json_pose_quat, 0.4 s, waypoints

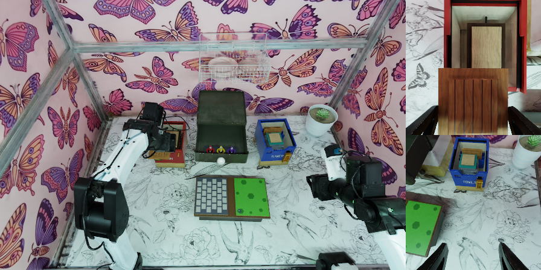R 233 -281 255, 71 9 -70, 14 -99 0, 60. L 423 238 181, 44 -2 -90, -4 -100 1, 80. Camera -123 71 906, 64 0 -77, -1 -100 -1
{"right": {"position": [0.233, -0.281, 0.255], "rotation": [0.024, -0.920, -0.064, -0.386], "gripper": 0.060}, "left": {"position": [0.423, 0.238, 0.181], "rotation": [0.008, 0.974, -0.018, 0.225], "gripper": 0.080}}

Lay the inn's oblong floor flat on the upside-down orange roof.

{"right": {"rotation": [0.025, -0.920, -0.064, -0.386]}, "left": {"position": [0.496, 0.216, 0.184], "rotation": [0.004, 0.975, -0.016, 0.223], "gripper": 0.074}}
